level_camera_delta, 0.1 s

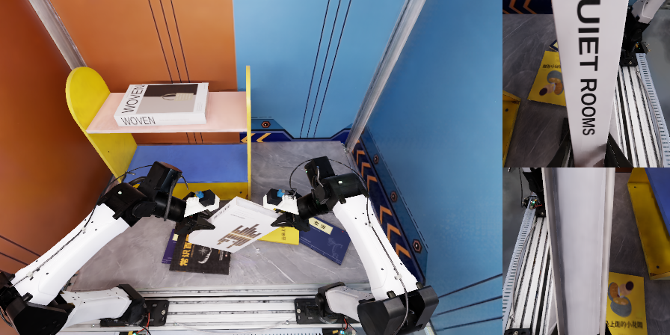R 66 606 313, -74 67 -1, -1 -1 100, 19. L -116 606 309, 76 65 1, 2 -1 -100, 28. Camera 873, 0 77 64, 100 0 0

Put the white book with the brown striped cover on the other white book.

R500501498500499500485 L500500500500500500497
